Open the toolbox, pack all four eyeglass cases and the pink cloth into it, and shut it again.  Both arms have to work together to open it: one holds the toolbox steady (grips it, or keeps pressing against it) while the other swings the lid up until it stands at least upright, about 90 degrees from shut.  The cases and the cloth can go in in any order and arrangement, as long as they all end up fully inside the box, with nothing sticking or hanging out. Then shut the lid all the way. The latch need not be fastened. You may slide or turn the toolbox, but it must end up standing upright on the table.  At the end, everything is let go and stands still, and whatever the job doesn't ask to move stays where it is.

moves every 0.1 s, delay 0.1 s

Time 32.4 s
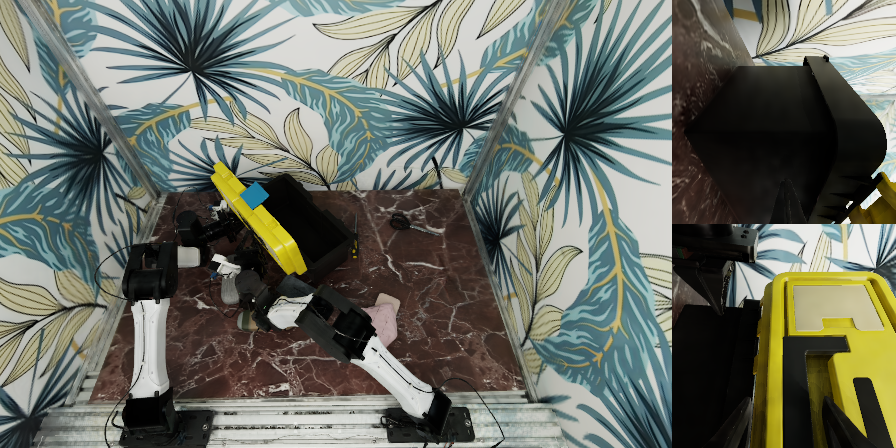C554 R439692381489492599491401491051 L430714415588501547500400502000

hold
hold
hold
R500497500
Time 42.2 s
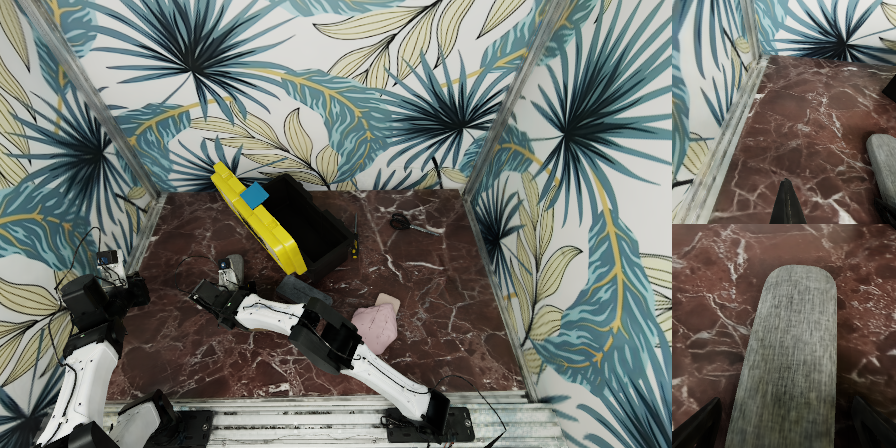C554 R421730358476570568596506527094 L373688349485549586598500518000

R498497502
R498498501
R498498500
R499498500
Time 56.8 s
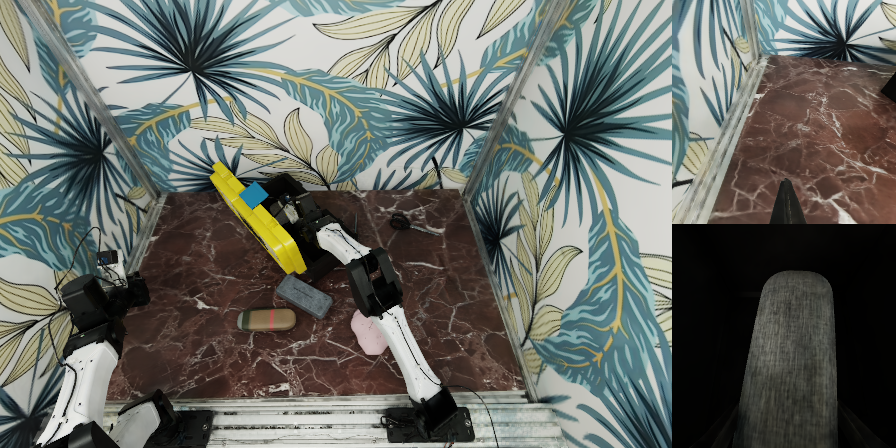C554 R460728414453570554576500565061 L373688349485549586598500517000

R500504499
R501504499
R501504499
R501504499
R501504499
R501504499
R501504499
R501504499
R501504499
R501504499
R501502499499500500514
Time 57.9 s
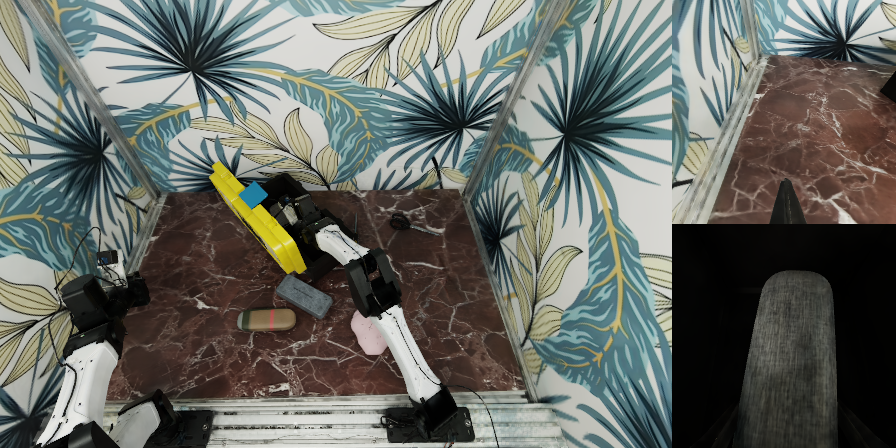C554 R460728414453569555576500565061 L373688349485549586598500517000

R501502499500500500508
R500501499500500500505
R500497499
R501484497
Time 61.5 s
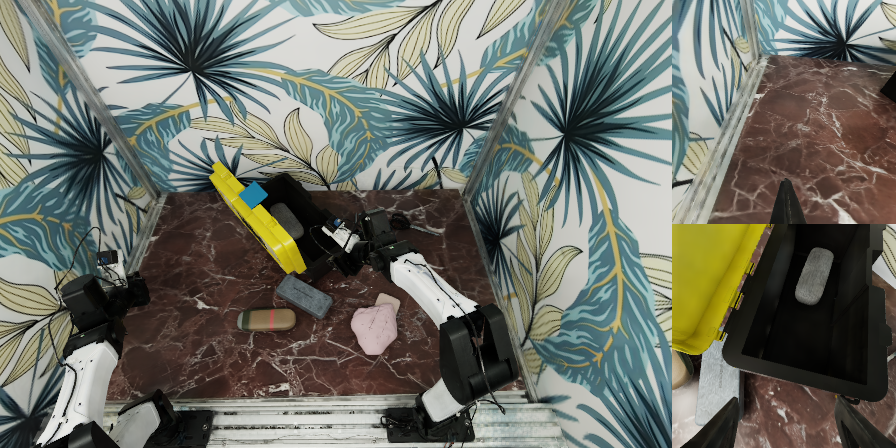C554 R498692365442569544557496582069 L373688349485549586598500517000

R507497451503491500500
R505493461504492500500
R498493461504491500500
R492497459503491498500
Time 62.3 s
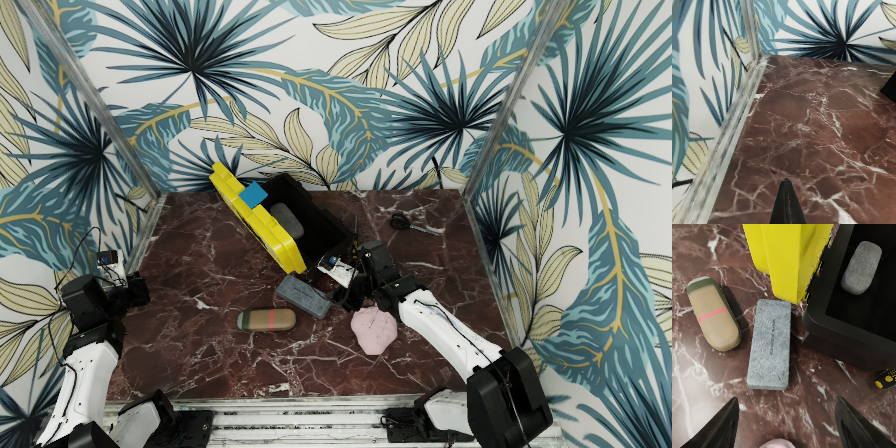C554 R496696343439570538545491589069 L373688349485549586598500517000

R480506462501493494500
R477505466500495493500
R476505473499496493500
R473504477499497493500
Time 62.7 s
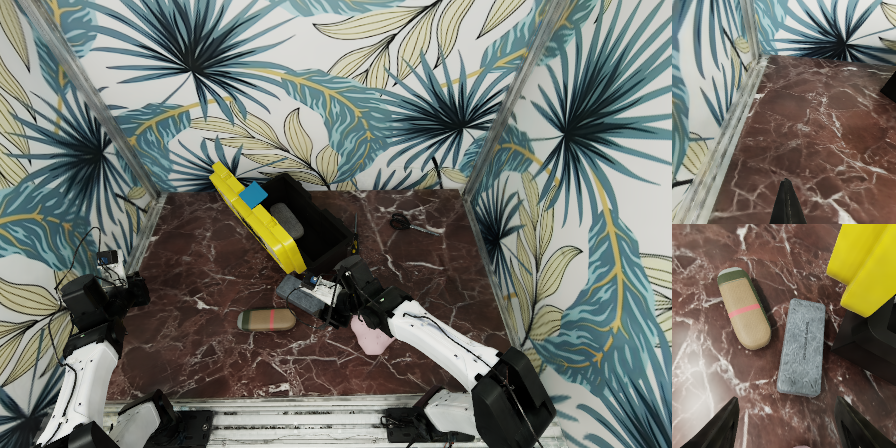C554 R485699331441574532534488593069 L373688349485549586598500517000

R469503484498498492500
R467500488498498492500
R466498491499498493500
R467499493498498492500
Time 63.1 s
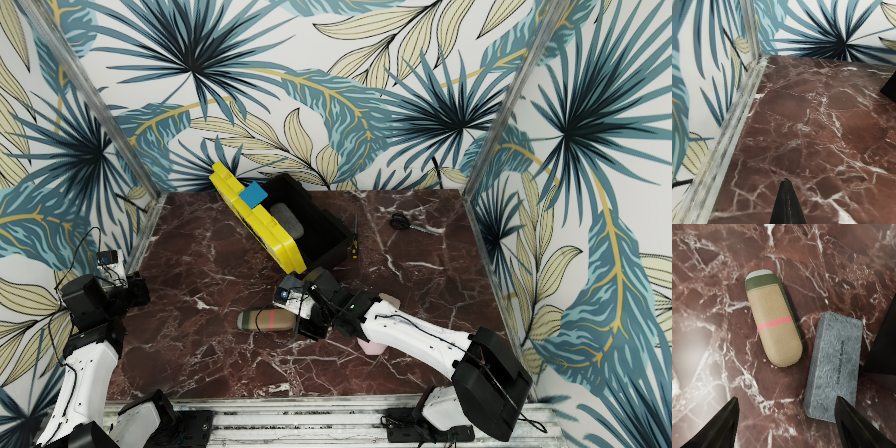C554 R471702327445579527527487595069 L373688349485549586598500517000

R468501494497498492500
R473499496497499492500
R474500498497498492500
R473500500496497491500
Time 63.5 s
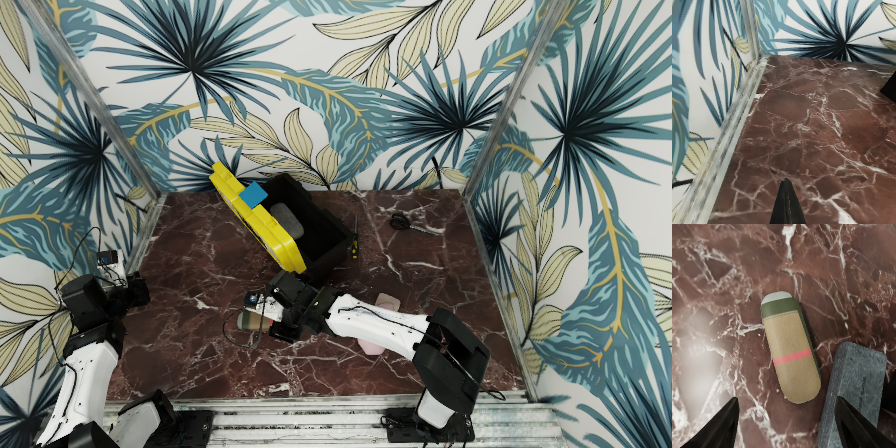C554 R458704325450583523523487596069 L373688349485549586598500517000

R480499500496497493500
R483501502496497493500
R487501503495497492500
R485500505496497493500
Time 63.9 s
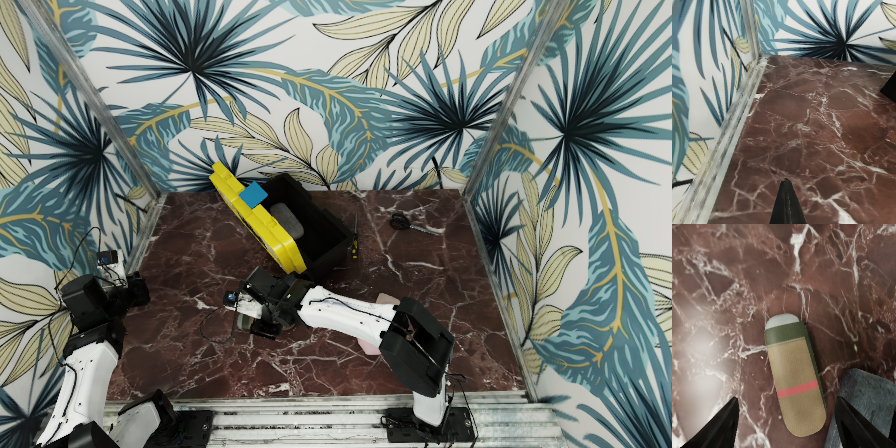C554 R448706328454587520520488597069 L373688349485549586598500517000

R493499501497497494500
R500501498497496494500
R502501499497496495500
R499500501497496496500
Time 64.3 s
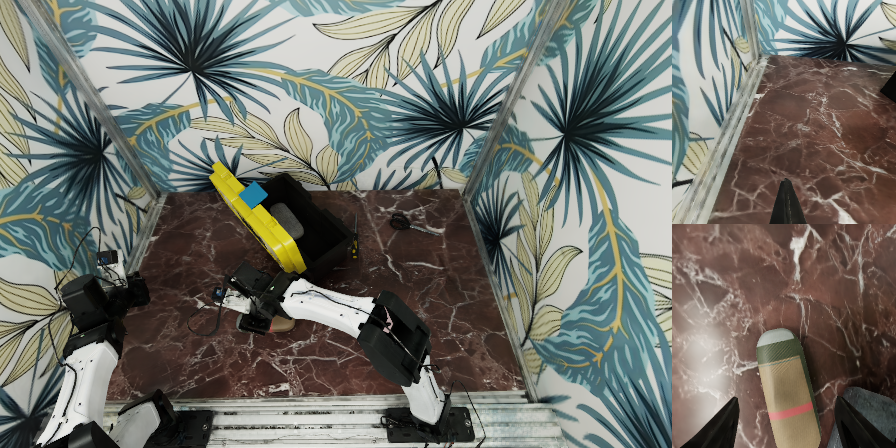C554 R443709330457589518518489598069 L373688349485549586598500517000

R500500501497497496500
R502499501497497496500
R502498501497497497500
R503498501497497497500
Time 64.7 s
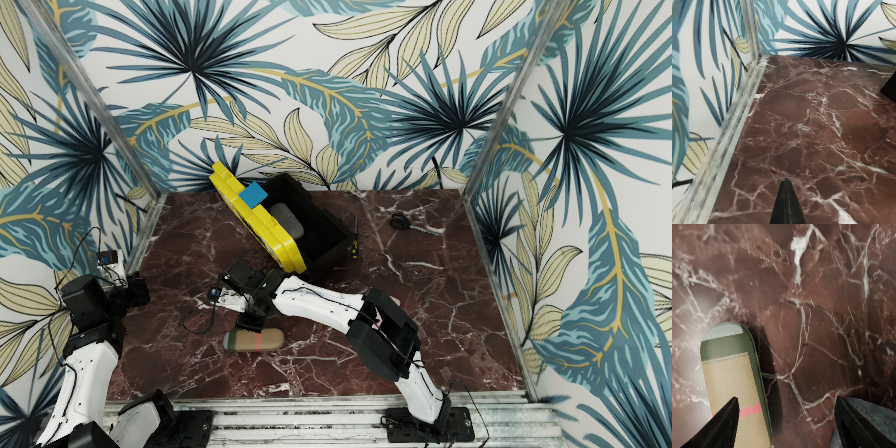C554 R440711332459590517517489598069 L373688349485549586598500517000

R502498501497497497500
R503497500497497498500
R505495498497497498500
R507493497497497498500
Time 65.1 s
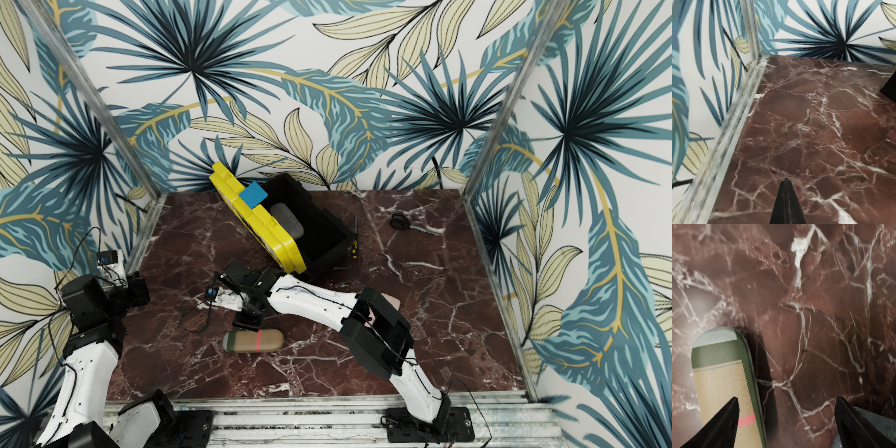C554 R439713333460590516515489598069 L373688349485549586598500517000

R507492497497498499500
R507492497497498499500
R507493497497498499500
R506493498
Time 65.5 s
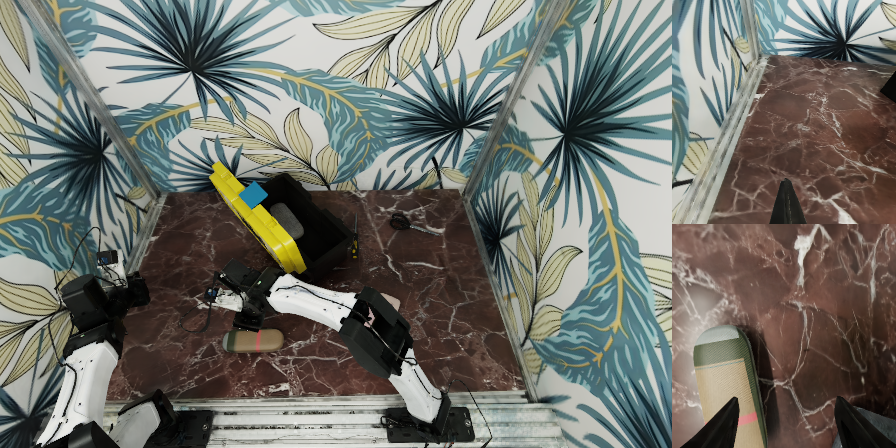C554 R440713332461591514514491599069 L373688349485549586598500517000

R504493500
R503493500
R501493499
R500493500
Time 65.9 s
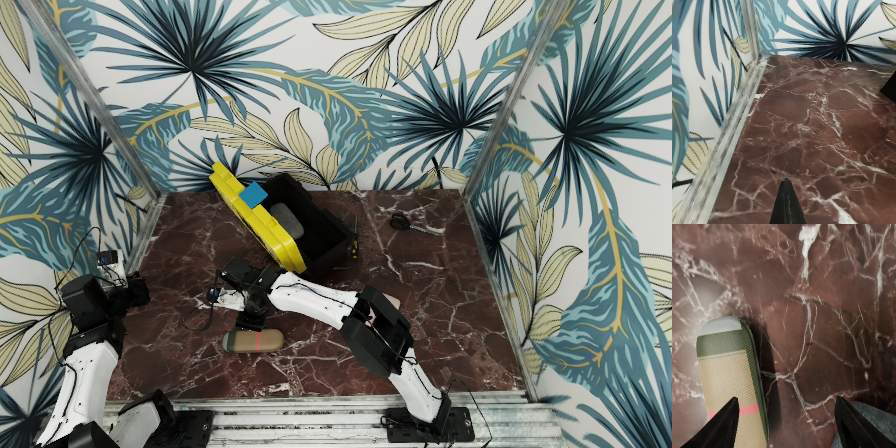C554 R441713332462592512513492599069 L373688349485549586598500517000

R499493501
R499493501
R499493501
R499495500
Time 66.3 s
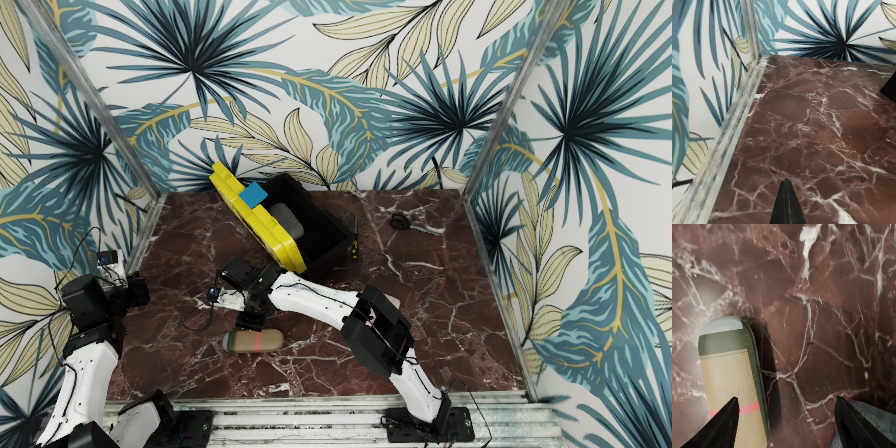C554 R441711332462592512513492599069 L373688349485549586598500517000

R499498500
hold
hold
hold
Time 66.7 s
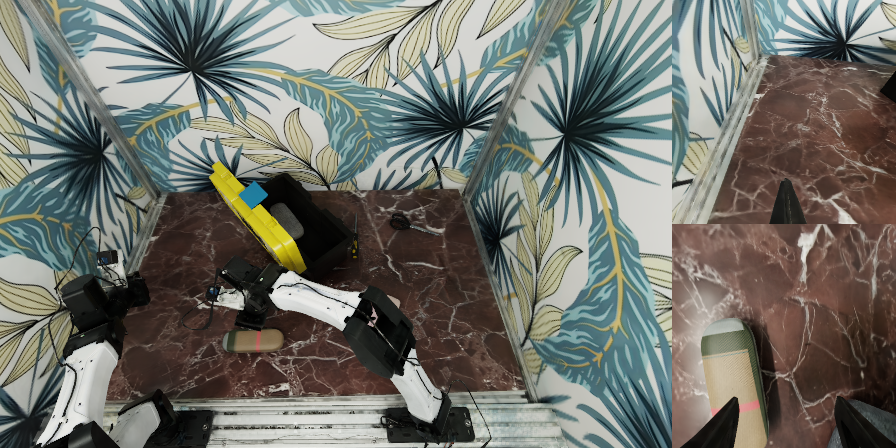C554 R441710332461591513513492599069 L373688349485549586598500517000

R494503488498496499514
R488503476496492499514
R483512467494490499507
R480523460492487498500
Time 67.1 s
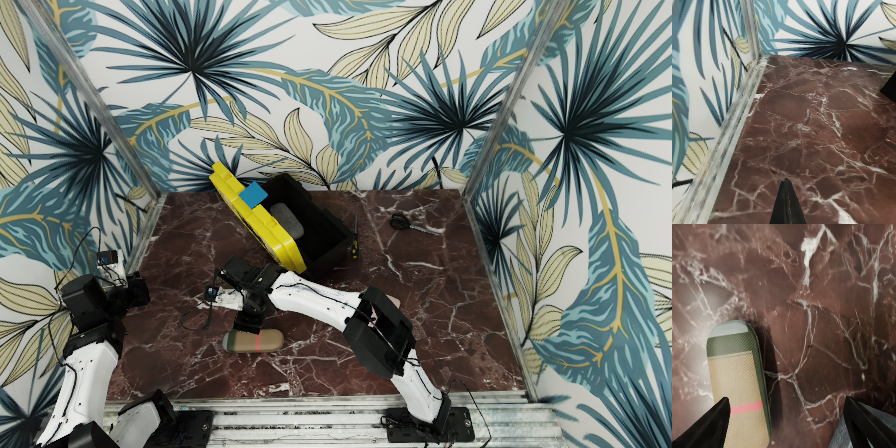C554 R438708329459591510509493599082 L373688349485549586598500517000

R486529466492490496500
R490540478493493496500
R494544487495496496500
R495542491497497497500
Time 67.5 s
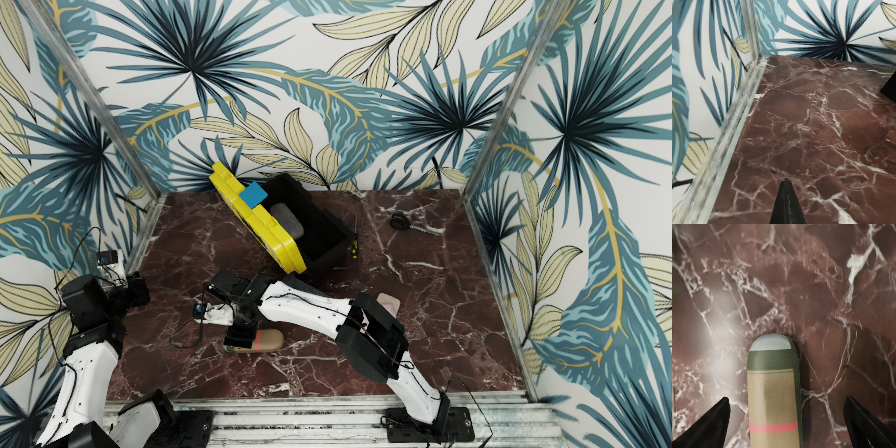C554 R434713321458591503502498600082 L373688349485549586598500517000

R498543491497497496500
R499541491497497496500
R499539492497498496500
R500537491497498496500
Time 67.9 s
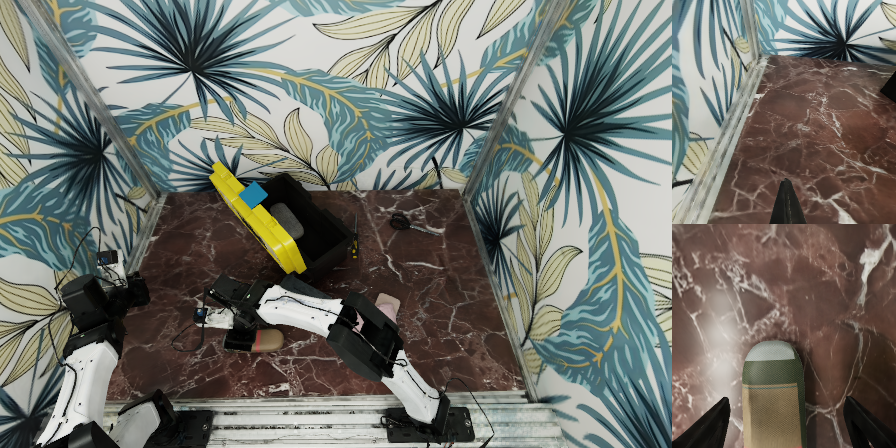C554 R433719321458591502501498600082 L373688349485549586598500517000

R501535491498498496500
R501534491497498496500
R502534491497498496500
R502534492497498496500
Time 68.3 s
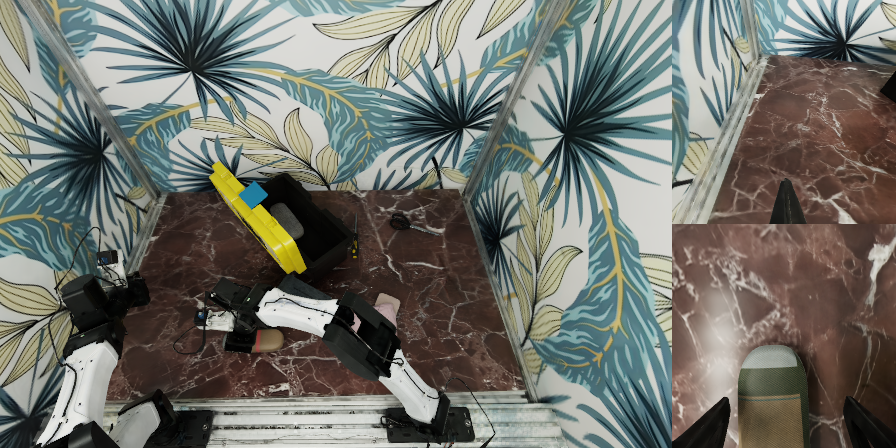C554 R432722321458591502500498600082 L373688349485549586598500517000

R503534491497498495500
R504531491497498495500
R504528491497498495500
R505526491498498495500
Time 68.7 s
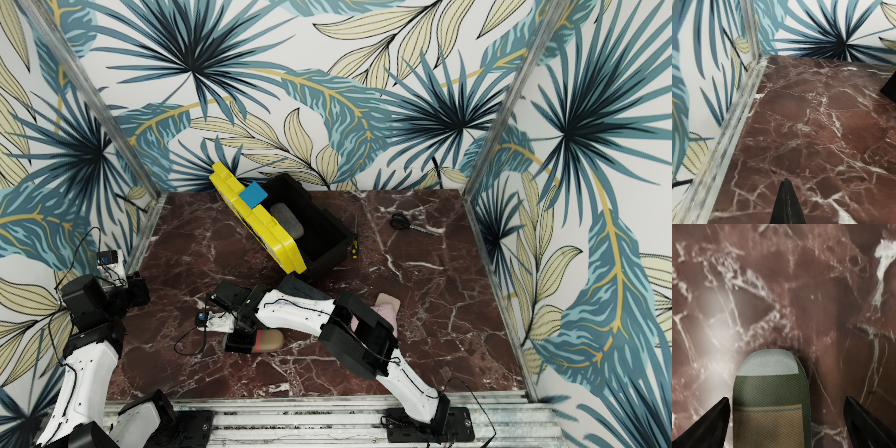C554 R431724321458591502500498600082 L373688349485549586598500517000

R505526491497498495500
R505526491497498495500
R505526491497499495500
R505523491498499495500
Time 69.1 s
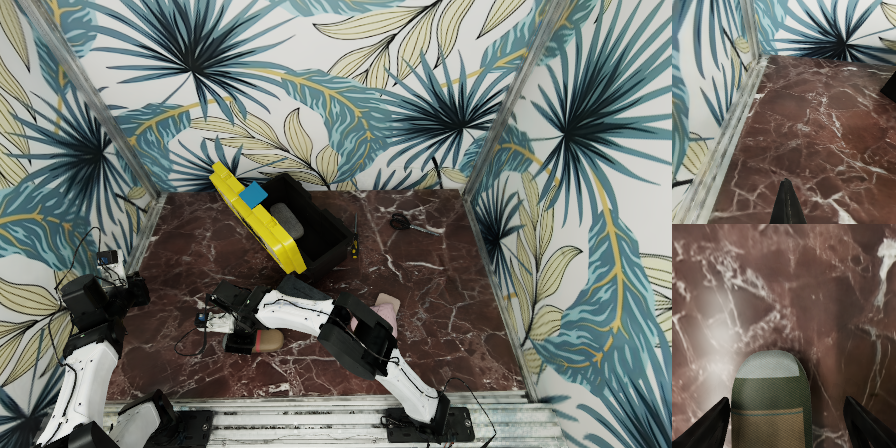C554 R432727320459591501500499600082 L373688349485549586598500517000

R504514494498499497500
R501503498
R500498501
R500498502
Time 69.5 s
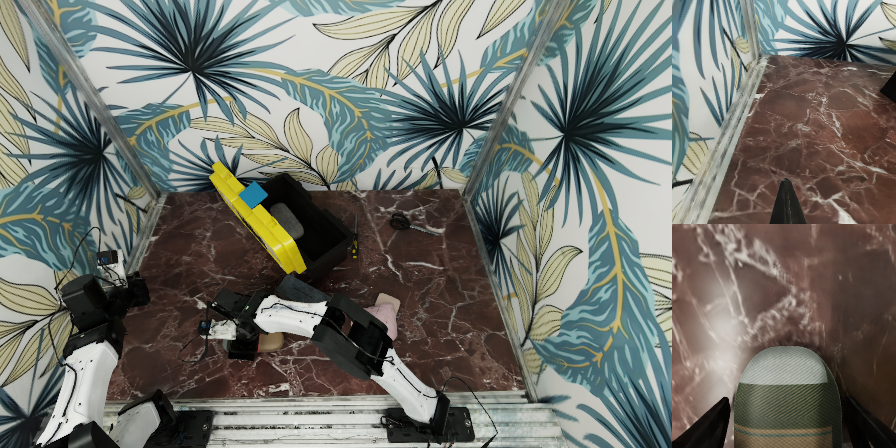C554 R433731318462592499499501600082 L373688349485549586598500517000

R500498502
R500498502
R500498502
R500498502
R500498501
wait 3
R500498500501500500493
R500498500501500500493
R500498501501500500486
R500499502500500500486
R500499501500500500486
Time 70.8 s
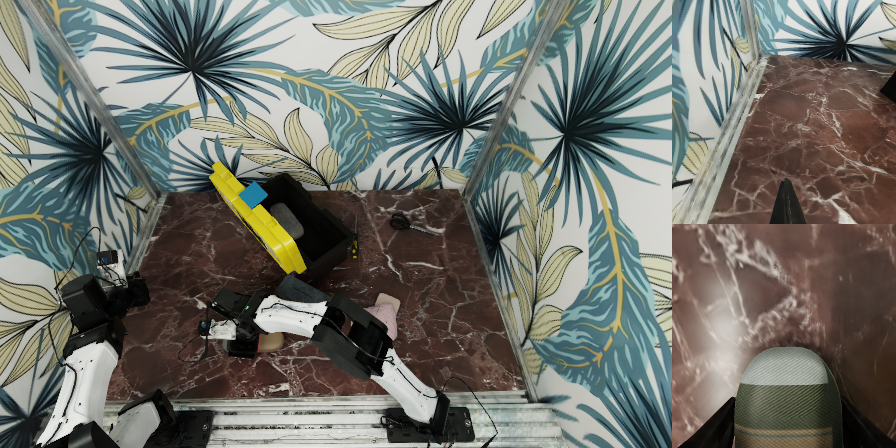C554 R433731318462592499498501600065 L373688349485549586598500517000

R500499501500500500486
R499499500500500500486
R500499500500500500486
R500499500500500500493
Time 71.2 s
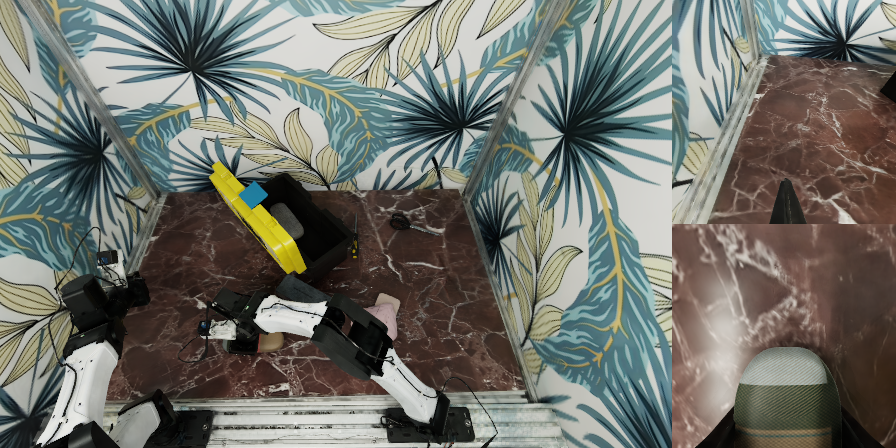C554 R433731318462592499498501600057 L373688349485549586598500517000

R500499501500500500493
R499499500500500500493
hold
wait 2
R500489501
